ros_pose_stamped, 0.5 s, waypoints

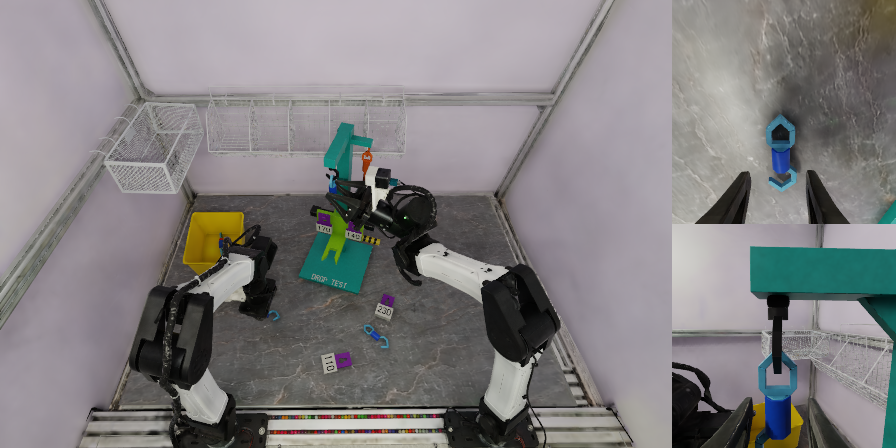R 408 50 370, 31 89 33, 94 -33 1, 39. L 279 247 43, 0 4 -100, 98 -21 -1, 42. Camera -102 56 877, 63 -1 -77, -1 -100 1
right_pose: {position: {x: 0.4084, y: 0.0498, z: 0.3698}, orientation: {x: -0.470, y: -0.336, z: -0.667, w: 0.471}}
right_gripper: {position: 0.0390}
left_pose: {position: {x: 0.2788, y: 0.2473, z: 0.0432}, orientation: {x: -0.776, y: -0.630, z: -0.011, w: 0.014}}
left_gripper: {position: 0.0421}

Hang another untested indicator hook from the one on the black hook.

right_pose: {position: {x: 0.3976, y: 0.0249, z: 0.3607}, orientation: {x: -0.469, y: -0.337, z: -0.666, w: 0.472}}
right_gripper: {position: 0.0398}
left_pose: {position: {x: 0.2812, y: 0.2470, z: 0.0231}, orientation: {x: -0.779, y: -0.627, z: -0.012, w: 0.010}}
left_gripper: {position: 0.0416}
